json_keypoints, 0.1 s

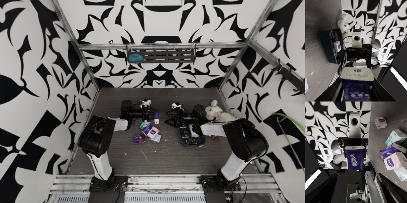R 311 -22 187, 1 100 -2, -3 -2 -100, 84. L 339 40 190, -2 -100 -1, 4 -1 100, 42. Camera -54 65 801, 63 0 -78, 0 -100 0
{"right": {"points": [309.9, -141.7, 189.6, 313.1, -20.8, 239.4, 309.8, -22.6, 135.5]}, "left": {"points": [341.6, 159.6, 190.7, 340.1, 39.3, 220.8, 337.4, 39.9, 158.5]}}

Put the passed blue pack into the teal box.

{"right": {"points": [308.8, -140.9, 195.5, 309.2, -20.8, 247.5, 309.4, -20.9, 143.4]}, "left": {"points": [341.1, 159.6, 195.5, 340.7, 39.7, 221.9, 340.4, 39.6, 169.8]}}
